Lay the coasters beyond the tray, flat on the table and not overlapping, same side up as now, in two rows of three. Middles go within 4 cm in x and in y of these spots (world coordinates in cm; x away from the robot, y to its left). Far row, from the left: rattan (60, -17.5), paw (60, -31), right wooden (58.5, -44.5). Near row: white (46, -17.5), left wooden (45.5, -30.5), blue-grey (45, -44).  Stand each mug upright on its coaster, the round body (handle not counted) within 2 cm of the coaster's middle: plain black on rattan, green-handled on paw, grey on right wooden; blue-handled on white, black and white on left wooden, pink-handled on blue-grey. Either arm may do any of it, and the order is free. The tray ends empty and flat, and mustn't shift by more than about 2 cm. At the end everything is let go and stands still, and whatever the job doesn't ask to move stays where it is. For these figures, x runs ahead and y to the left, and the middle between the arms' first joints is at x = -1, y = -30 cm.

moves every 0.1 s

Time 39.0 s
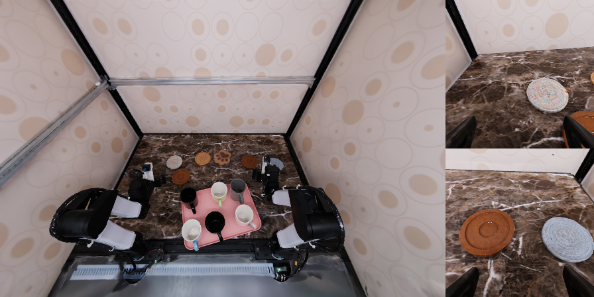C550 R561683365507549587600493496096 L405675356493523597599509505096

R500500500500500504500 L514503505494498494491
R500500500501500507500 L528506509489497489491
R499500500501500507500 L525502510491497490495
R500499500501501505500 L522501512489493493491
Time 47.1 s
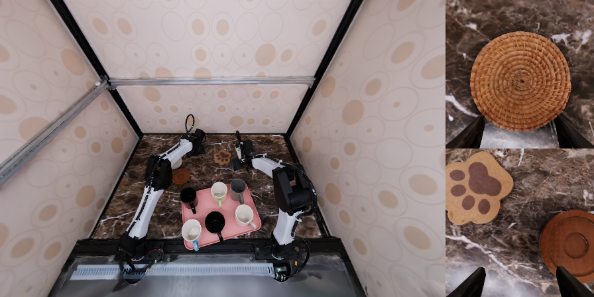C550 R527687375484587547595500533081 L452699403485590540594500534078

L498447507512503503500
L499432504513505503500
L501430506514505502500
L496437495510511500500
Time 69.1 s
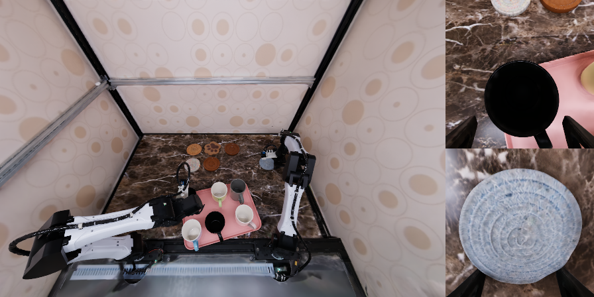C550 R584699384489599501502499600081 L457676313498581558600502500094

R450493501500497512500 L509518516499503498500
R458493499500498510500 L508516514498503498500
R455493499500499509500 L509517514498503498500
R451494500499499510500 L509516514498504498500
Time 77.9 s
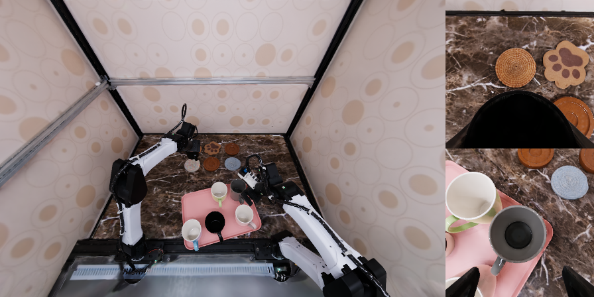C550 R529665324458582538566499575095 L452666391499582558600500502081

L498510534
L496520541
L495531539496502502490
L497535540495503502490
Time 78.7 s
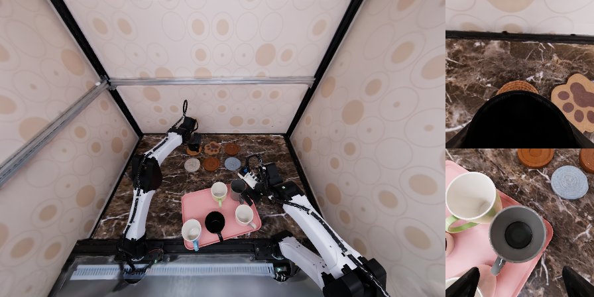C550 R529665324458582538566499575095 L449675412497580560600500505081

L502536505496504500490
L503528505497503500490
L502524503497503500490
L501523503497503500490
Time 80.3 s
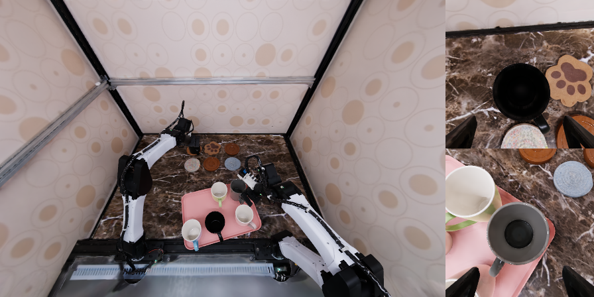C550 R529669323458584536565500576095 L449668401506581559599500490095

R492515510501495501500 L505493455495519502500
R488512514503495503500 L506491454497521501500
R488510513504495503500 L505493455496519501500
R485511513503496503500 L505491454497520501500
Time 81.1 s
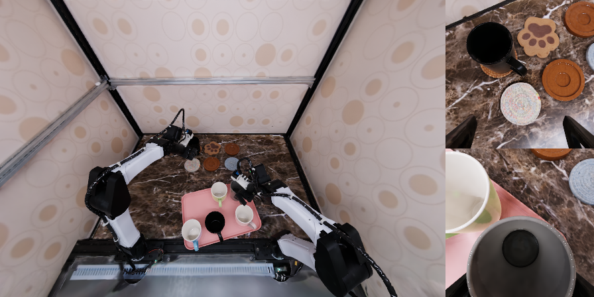C550 R523678328456584532560500580095 L451664380523582552590501457095

R485506515503501503500 L504500452496519501500
R491503512503502502500 L504501449496520501500
R496498509503502502500 L503503446495521501500
R498496507503502502500 L503506446494520502500
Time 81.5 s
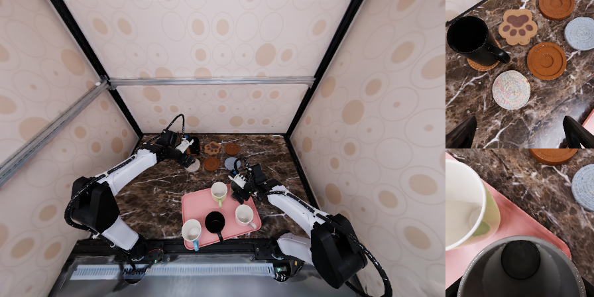C550 R520681330455583533559500580095 L451662368532582548581503442095

R498497505502502502470 L503505444494521502500
R499497504501501501470 L503506441493522502500
R499497504501501501484 L503509441492520502500
R499497504501501501486 L503509439491521502500
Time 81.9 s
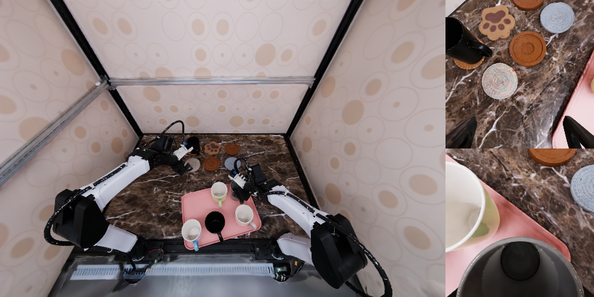C550 R520680330455583533560500580080 L452660356540582542568505427095

R499497504501501501486 L503510437491522503500
R499497503501501501486 L502510439490520503500
R499483503 L503510436490521503500
R499469503 L504510433490522503500
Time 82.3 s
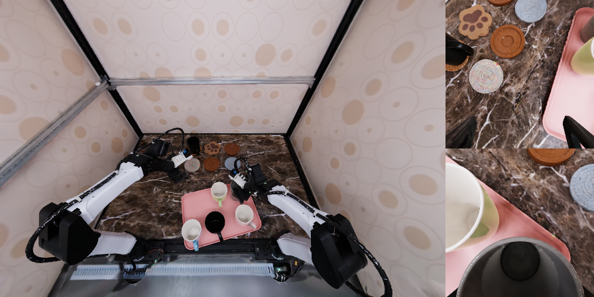C550 R520680330455583534560500580080 L452658346544582536555507417095

R498461503 L503512435490521503500
R497456511503504502490 L502511434490522503500
R497457516504507502490 L501511433489522503500
R498463516504509502490 L500512435489521503500
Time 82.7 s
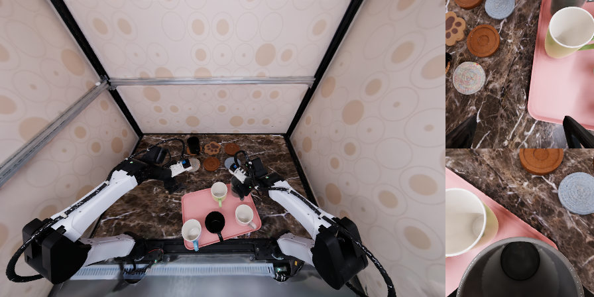C550 R520671333458584535564500576080 L453657331549583526536508407095

R497471527503511502490 L500512435489520503500
R497478537502514502490 L500512436488520503500
R497482547502516502490 L499512435488520504500
R499482539504513502490 L498512446488515503500
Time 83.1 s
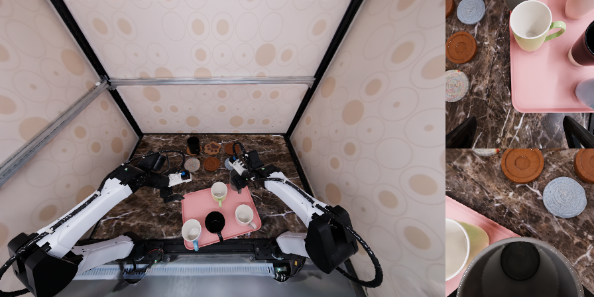C550 R519669342464585537573502568080 L454656319551584518519509402095

R499479541506513502490 L497513446488515504500
R499476547507514503490 L497513445488515504500
R499475556508517503490 L497513440488518504500
R500476548508514503490 L496512447488514503500
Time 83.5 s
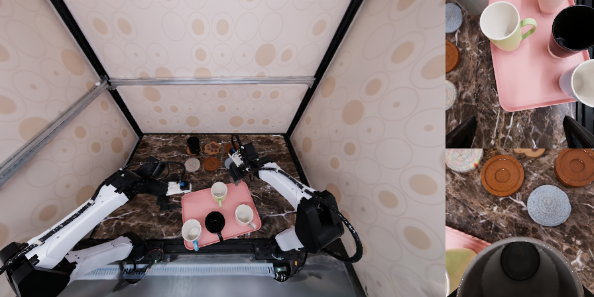C550 R519669351469586540581501559080 L455656311551585511506510401095

R501476547508515503490 L495513448488515504500
R500474550508516503490 L495513446488516505500
R500474557508518503490 L495514442488518505500
R502476545507514502490 L493513450488514505500
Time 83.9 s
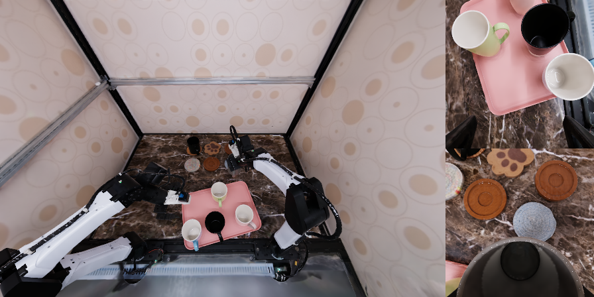C550 R517667365475585547589501546080 L457656300551586503489510401095

R503477543506515502490 L493514453488513505500
R504477543506516501490 L493515454488514505500
R503476548506517501490 L493516453488515506500
R505477542506515501490 L492515457489513506500
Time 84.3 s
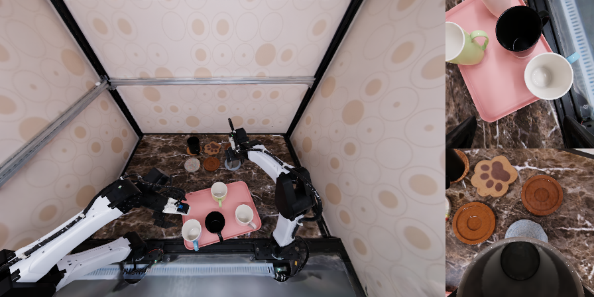C550 R516666377481584550594501533080 L458657293550587496476510403095

R507478534506513501490 L494518464489510505500
R508480528505511501490 L495522470489506505500
R507480526505509500490 L496523474489504505500
R506480525505507500490 L497520478490503504500
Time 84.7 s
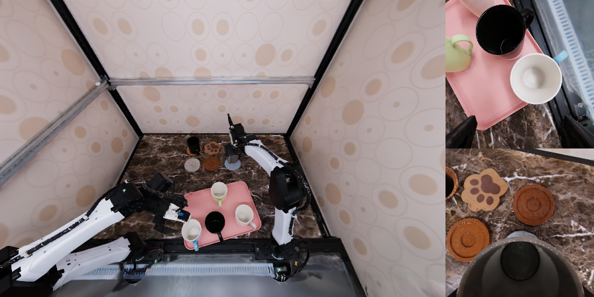C550 R516666384486585551597501525080 L459661289548587492469508405095

R506480521505506500490 L497517480491502504500
R506480519506506500490 L497517481491501504500
R506480518506506500490 L496517481490501505500
R506480518506505500490 L495518481490500505500
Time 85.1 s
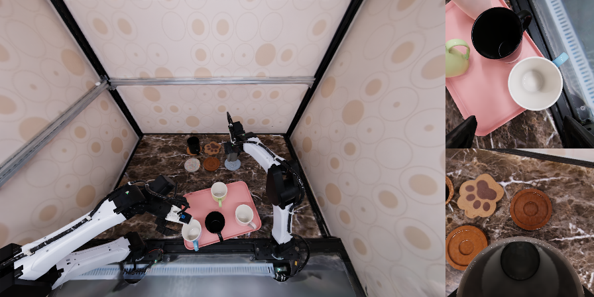C550 R516666387488585552598501521080 L460663288549587491467509406095

R506479519506505500490 L495518482490500505500
R506479517506504500490 L494517481490500506500
R506479514506504500490 L493515482490499506500
R507479511506503500490 L492513483490499506500
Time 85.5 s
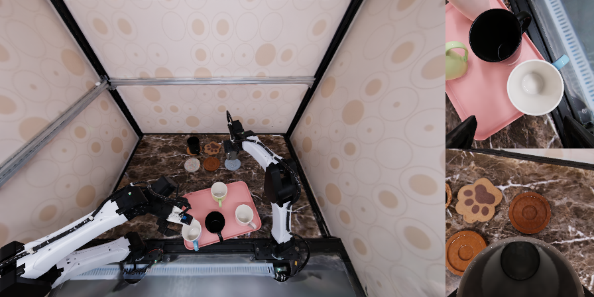C550 R516666390489585552598501519080 L461664288549587491467509406095

R506480510506502500490 L490513484490499506500
R506479510506502500490 L490513483490499506500
R506479511506502500490 L490513483490499506500
R505481510506502500490 L490511484491500506500
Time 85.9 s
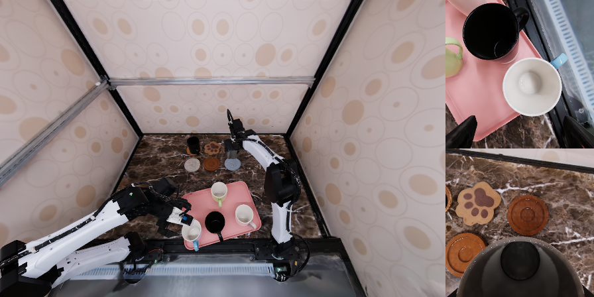C550 R517663391490584554598501518080 L460666286547587488468505406095

R503487506505501500490 L493507487493500504500
R501493502 L495503491495500502500
R500494501 L497502494
R499494501 L499500497
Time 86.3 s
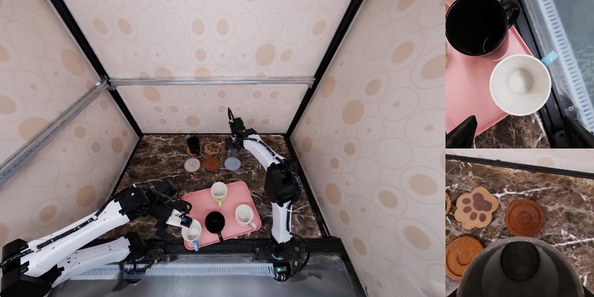C550 R518662392491583555599500517080 L459667283545588484468499405095

R499495501
R499495501
R499496500
R500496499
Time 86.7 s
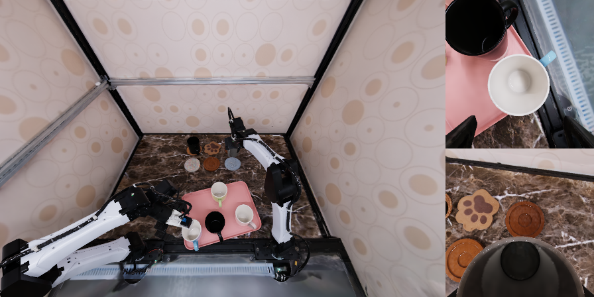C550 R517661393490582556599500517080 L459667283545588483468498405095

R500497498
R500497498
R500497499
R500498499
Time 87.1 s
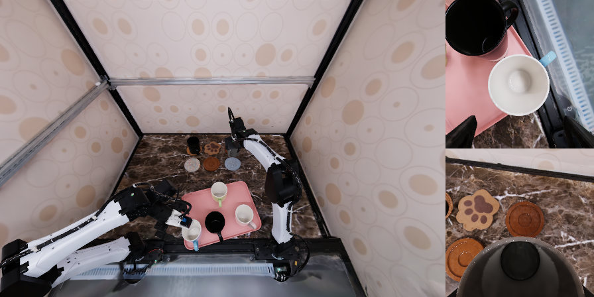C550 R517661392490582556599500517080 L459667283545588483468499405095

hold
hold
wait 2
R499505513
R499509526
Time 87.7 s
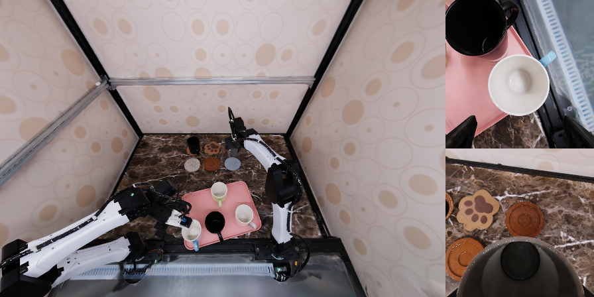C550 R517661392490582557599500517080 L459667283545588483468499405095

R499513540
R499523547
R500531536495500499490
R500539530493499499490 L505508501
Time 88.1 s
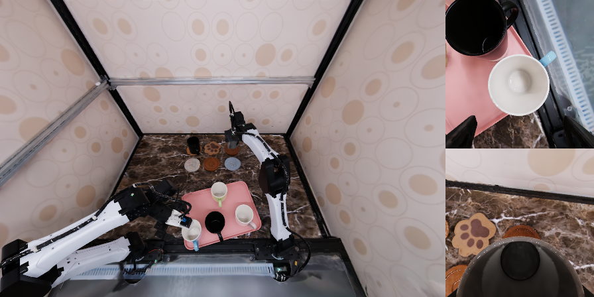C550 R517661408490578562599500516080 L459667283545588483468499405095

R499540527493498499490 L509517501
R498540523494498500490 L514525500
R498542516494499500490 L517527501
R499543506494499500490 L522525500
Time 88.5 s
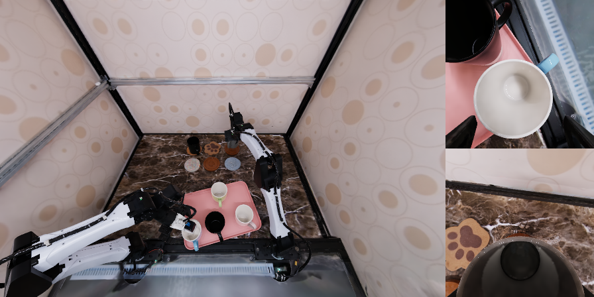C550 R517667415491579560599500516080 L461674281544588481465497406095

R498540504495499500490 L525522500503498499500
R497531504497499500490 L526520500503497499500
R497527504497499501490 L524519499503496500500
R498524503497499501490 L517513503502495500500
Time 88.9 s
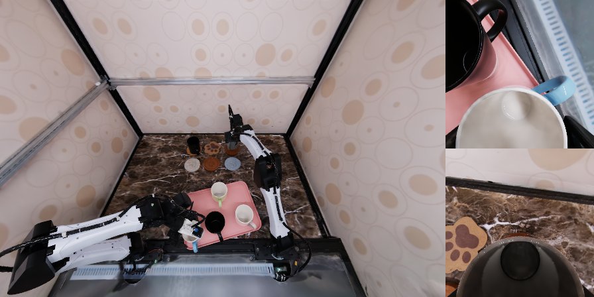C550 R517671415491580559599500516080 L469681278544587480463497407095

R498525502496499500490 L510507506503495500500
R498526501496499500490 L505503509503495500472
R499525501496499500490 L502503507503497501472
R499522501496499500516 L500503506502497502485
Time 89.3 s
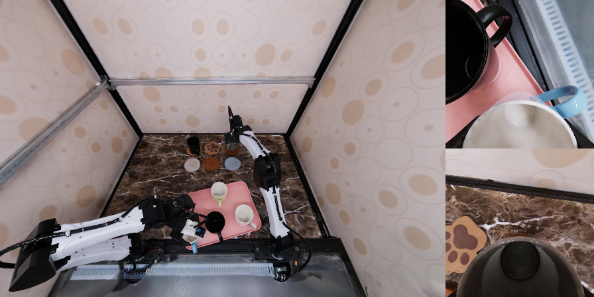C550 R517674416490580559599500517080 L471681278546587482465499406081

R500515500497499500516 L500502506502498502487
R501495491498500500513 L500486506502498502487
R503484480497500500500 L499470505502499501487
R503476467497500499500 L498464509502497501490
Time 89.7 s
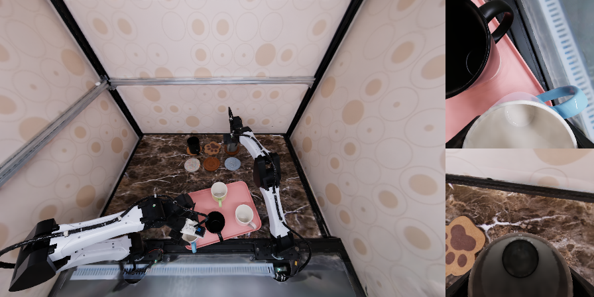C550 R517676416490580559599500517095 L470680278543588482467498406081

R502464459499501500500 L499461512502495499490
R501457462 L497467512501494498490
R496463460503502501500 L493475518501492498490
R491478455503503500500 L492479523501492498490
